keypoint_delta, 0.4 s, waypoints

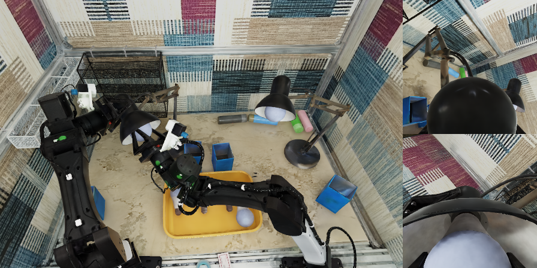R -174 507 449, -58 -39 71, 35 68 65, 64. L -226 469 505, 63 19 75, 47 -86 -18, 57. Camera 886, 0 76 65, 100 0 0

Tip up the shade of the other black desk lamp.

R500500500494483485508514514 L501502499495515499513485493
